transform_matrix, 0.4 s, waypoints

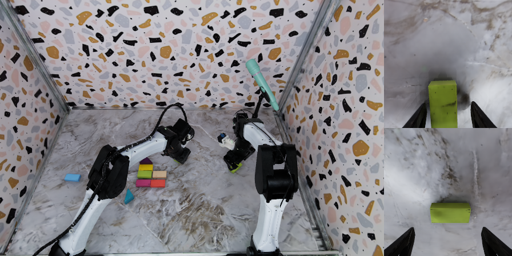R 382 -288 53, 0 0 -100, 66 -75 0, 83. L 435 -42 19, 27 -19 -94, -56 -83 1, 53. Camera -129 -63 897, 64 -3 -77, -2 -100 3
right matrix: 0.748 0.663 -0.001 0.382 0.663 -0.748 -0.004 -0.288 -0.004 0.002 -1.000 0.053; gripper: 0.083
left matrix: 0.785 -0.556 0.271 0.435 -0.524 -0.831 -0.188 -0.042 0.330 0.006 -0.944 0.019; gripper: 0.053

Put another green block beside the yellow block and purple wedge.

right matrix: 0.748 0.663 0.001 0.382 0.663 -0.748 -0.005 -0.288 -0.003 0.004 -1.000 0.053
left matrix: 0.784 -0.552 0.284 0.438 -0.517 -0.834 -0.192 -0.041 0.343 0.004 -0.939 0.021; gripper: 0.054
